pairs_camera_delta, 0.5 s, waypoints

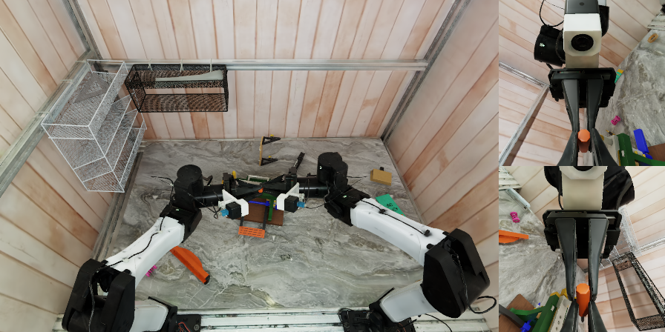R 41 60 737, -99 1 15, -6 -95 -32, 10. L 22 67 719, 99 -10 12, 6 95 32, 14. Camera 887, 0 -63 -78

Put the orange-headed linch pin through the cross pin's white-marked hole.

R: position x=+0 y=-1 z=+0 rotation rx=+0.1 ry=+0.0 rz=+0.1 grip=+14 | L: position x=+0 y=+0 z=-1 rotation rx=+0.0 ry=+0.2 rz=+0.2 grip=-14
